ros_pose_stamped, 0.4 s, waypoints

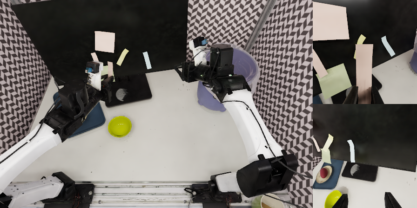R 397 -151 343, 69 58 -43, 48 -82 -32, 46. L 354 126 325, 92 -35 -19, -36 -93 1, 17. Camera -114 -46 861, 55 -1 -84, 0 -100 1
right_pose: {position: {x: 0.3969, y: -0.1510, z: 0.3425}, orientation: {x: -0.835, y: -0.140, z: -0.459, w: 0.269}}
right_gripper: {position: 0.0463}
left_pose: {position: {x: 0.3537, y: 0.1255, z: 0.3246}, orientation: {x: 0.760, y: -0.137, z: 0.624, w: 0.120}}
left_gripper: {position: 0.0172}

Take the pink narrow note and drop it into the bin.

right_pose: {position: {x: 0.3789, y: -0.0834, z: 0.3597}, orientation: {x: -0.764, y: -0.208, z: -0.493, w: 0.360}}
right_gripper: {position: 0.0453}
left_pose: {position: {x: 0.3420, y: 0.1208, z: 0.3315}, orientation: {x: 0.758, y: -0.144, z: 0.625, w: 0.120}}
left_gripper: {position: 0.0102}
